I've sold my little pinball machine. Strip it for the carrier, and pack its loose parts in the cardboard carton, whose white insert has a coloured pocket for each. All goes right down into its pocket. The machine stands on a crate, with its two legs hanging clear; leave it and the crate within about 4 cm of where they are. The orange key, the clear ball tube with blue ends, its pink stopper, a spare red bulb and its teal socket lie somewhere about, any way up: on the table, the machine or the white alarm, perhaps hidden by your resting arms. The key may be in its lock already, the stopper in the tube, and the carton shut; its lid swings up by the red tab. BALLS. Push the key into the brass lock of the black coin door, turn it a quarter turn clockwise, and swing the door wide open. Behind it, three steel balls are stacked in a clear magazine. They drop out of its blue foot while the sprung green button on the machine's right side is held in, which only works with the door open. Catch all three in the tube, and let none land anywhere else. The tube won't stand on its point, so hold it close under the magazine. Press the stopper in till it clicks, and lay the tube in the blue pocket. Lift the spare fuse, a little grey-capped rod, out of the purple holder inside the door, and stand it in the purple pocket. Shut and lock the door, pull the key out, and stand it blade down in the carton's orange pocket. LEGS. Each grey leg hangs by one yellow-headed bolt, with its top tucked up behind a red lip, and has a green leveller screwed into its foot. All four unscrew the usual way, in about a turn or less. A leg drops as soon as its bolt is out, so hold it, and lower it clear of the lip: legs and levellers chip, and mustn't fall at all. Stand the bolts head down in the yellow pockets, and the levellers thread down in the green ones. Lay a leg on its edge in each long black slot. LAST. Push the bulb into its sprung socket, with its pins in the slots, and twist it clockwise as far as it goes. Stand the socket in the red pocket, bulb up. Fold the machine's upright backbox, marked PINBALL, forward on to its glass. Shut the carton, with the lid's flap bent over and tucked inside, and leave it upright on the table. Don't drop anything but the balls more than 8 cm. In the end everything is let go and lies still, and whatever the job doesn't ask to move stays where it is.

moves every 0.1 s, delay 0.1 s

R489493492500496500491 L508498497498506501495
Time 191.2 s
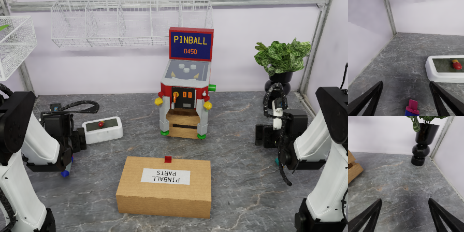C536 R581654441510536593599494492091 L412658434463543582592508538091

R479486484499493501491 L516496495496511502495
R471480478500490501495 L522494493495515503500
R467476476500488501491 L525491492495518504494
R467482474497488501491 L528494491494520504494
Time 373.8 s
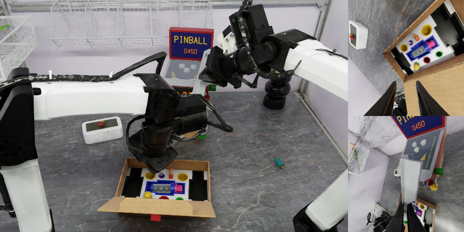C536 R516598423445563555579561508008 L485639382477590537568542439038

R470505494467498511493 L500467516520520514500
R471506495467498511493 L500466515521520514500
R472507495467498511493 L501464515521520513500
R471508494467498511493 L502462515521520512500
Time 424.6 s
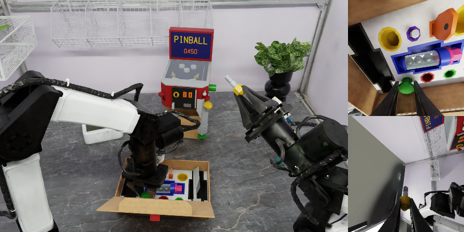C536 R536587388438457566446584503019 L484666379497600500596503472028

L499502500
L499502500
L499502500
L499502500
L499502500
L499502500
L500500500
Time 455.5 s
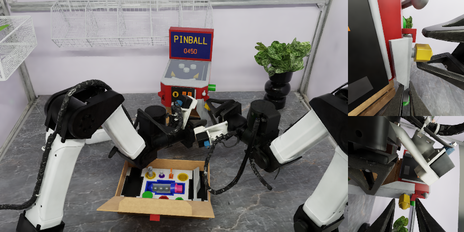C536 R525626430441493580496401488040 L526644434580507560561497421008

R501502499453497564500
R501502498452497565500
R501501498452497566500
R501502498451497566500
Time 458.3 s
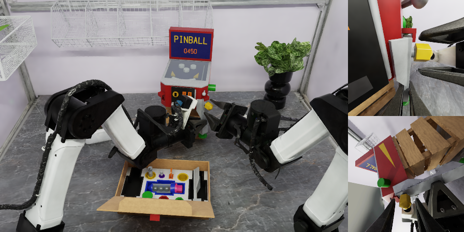C536 R526628431438505579462585465040 L526644434579507560561497420008

hold
hold
hold
R500499500500500500470
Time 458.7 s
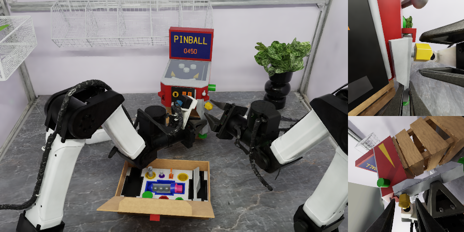C536 R526628431438505579462585465040 L526644434579507560561497420008

R500500500500500500470
R500500500500500500484
R500500500500500500491
R500500500500500500491
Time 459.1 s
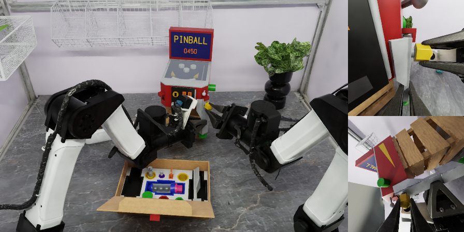C536 R526628431438504579462586465021 L526644434579507560561497420008

R500500500500500500491
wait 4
R500500499513501482490
R500500499526501464490
R500500499536502450490
R501500499542502442490
R500500499545502438490
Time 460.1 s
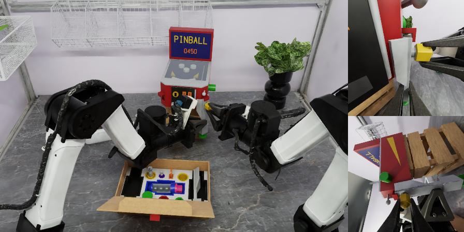C536 R527628431440505580490599486021 L526644434579507560561497421008

R500500499546502436490
R500500499546502435490
R500501498547502435490
R500501498547502435490
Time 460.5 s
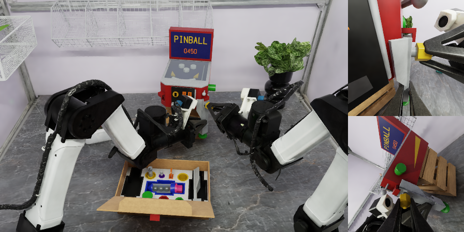C536 R527627431444504583547584528021 L526644434579507560561497421008

R500501498547502435490
R500501498546502435490
R500501498546502434490
R500501498546502434490
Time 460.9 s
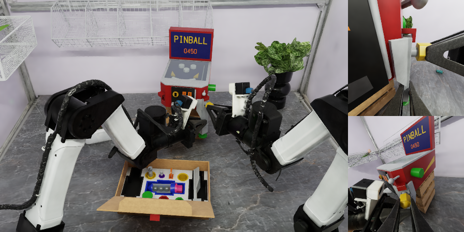C536 R527626430446500584584513553021 L526644434579507560561497421008

R500502498546502434490
R500502498546502435490
R500502498546502435490
R500502498546502435490
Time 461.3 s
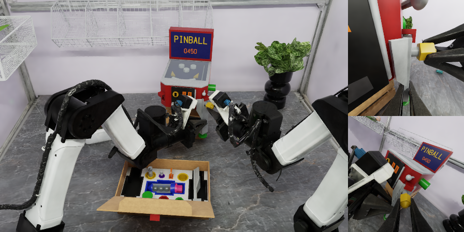C536 R527626430446496584573448544021 L526644434579507560561497421008

R500502498546502435490
R500502499545502435490
R500502499545502435490
R500503499532502453490
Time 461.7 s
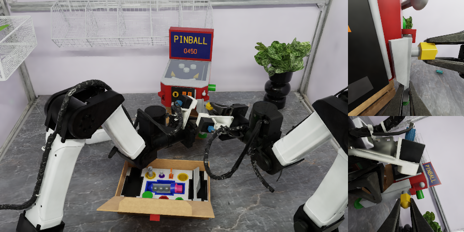C536 R526626429443493582524403508021 L526644434579507560561497421008

R500503499520501471490
R500502500509500485490
R500502500504500493490
R500502500501500497490
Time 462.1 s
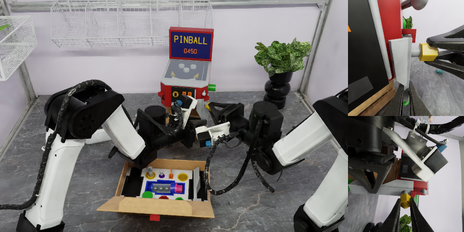C536 R526626429441492580494401486021 L526644434579507560561497421008

R500502500
R500502500
R500502500
R500502500
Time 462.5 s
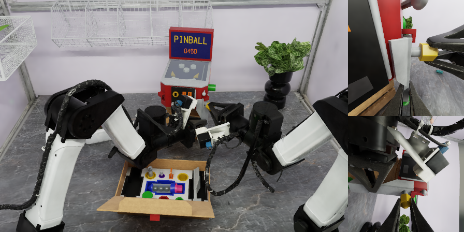C536 R526626429440493580492402485021 L526644434579507560561497421008

R500502500
R500502500
R500502500
R500502500
R500502500
R500502500
R500502500
R500502500
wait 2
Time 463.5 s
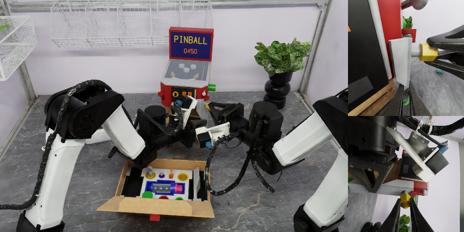C536 R526626429440493580492401485021 L526644434579507560561497421008

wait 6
R503502498
R505502497
R506502496
R508502494
R508502494
R507502494
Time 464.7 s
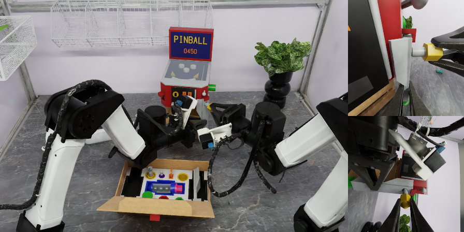C536 R527626427440493579492401485021 L526644434579507560561497421008

R507502495
R506499495 L500498500
R505494496 L498492504502498497493
R504490495504501501490 L491487513503494495493
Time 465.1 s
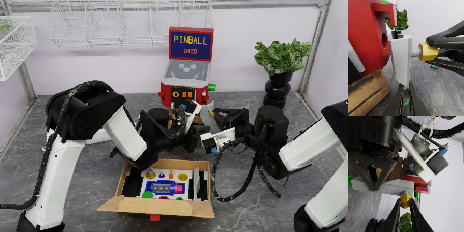C536 R529630425440497580491401489020 L529647430583512555556497417008

R505489494504501501490 L491486514503493495493
R504490495504501501490 L491487514502494495493
R503491497504501501490 L491489513502494496493
R502492500504501501490 L493491511501495496493
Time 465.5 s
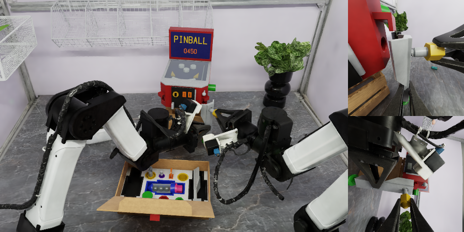C536 R531629423440496580491401489020 L528646431582510556557497418008

R501494500503501501490 L497493507501497497493
R502494501503501501490 L500493503
R501493501503501501490 L501496501
R501492501504501501490 L501496501
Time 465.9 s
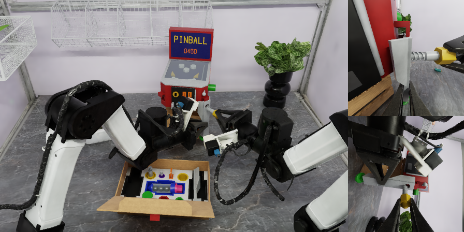C536 R531629423440496580491401489020 L527645433580508559560496420008

R501492501504501501490 L501496501
R500493501503501501490 L501496501
R500495501 L501496501
R500498501 L501496501
L501496501
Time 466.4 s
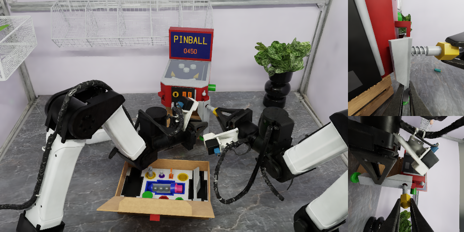C536 R531627423440494580492401486020 L527645433580508559560496420008

L501496501
L501496500
L501497500
L501497500
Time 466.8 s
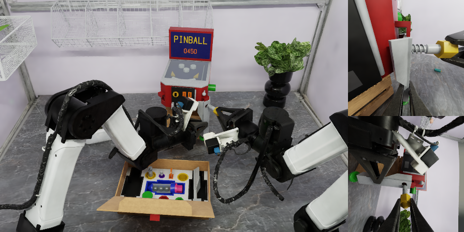C536 R531627424441493581492401486020 L527645433580508559560496420008

L501496501
L501497500
L501497500
L501497500
L501497500
L500497500
L501497500
L500497500
L501497500
L501497500
L500502500500500501493
L500506500498500502493
L500506500
L500510499497500503493
L500513499497500504493
L500516499496500504493
L500518499496500504493
L500521499496500504493
L499523499496500504493
L499523498495500504493
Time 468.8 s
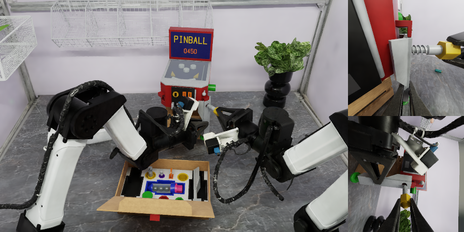C536 R531627424441494581492401486020 L527645434580507559560496420008

L499523497495500505493
L498523497494500505493
L498523497494500506493
L498523497494500506493
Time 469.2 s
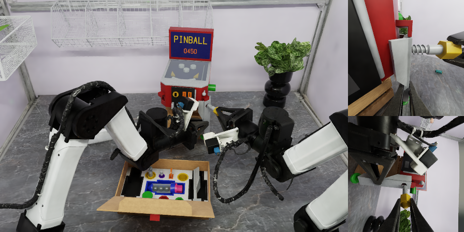C536 R531627424441494581492401486020 L528645434580506560560496420008

L498523497494500506493
L498523497494500506493
L498523496494501505493
L499522496494501505493
L499521496495501505493
L499517496495501504493
